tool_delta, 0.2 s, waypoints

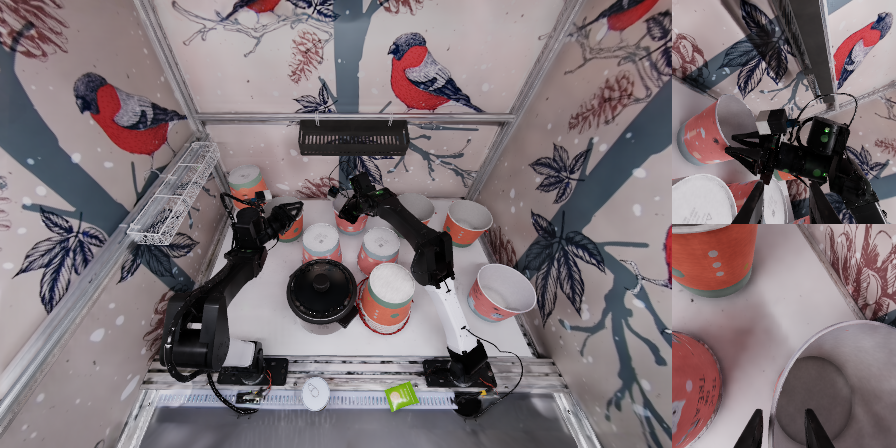R 24 709 673, -47 76 44, 49 -19 85, 26. L -122 564 562, 64 3 77, 34 -91 -25, 27. Camera 849, 0 75 66, 100 0 0

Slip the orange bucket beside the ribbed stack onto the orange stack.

R513504458501500502501 L503461525533494524501
